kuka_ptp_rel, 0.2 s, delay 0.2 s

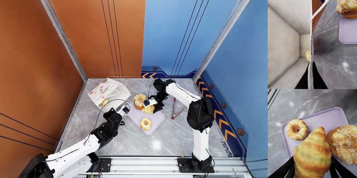R joints 25 123 104 -73 -28 -93, 342 -65 99, -20 42 -88, 90 44 1, 71. L joints -41 59 25 6 -48 44, 295 212 161, 93 18 -33, -22 -45 -87, 2. Camera -54 60 793, 64 1 -76, 1 -100 0

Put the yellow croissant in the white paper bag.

R: PTP_REL {A1 2.18, A2 -3.02, A3 -0.66, A4 1.93, A5 1.96, A6 8.58}
R: GRIP(69.8)
L: GRIP(0.0)
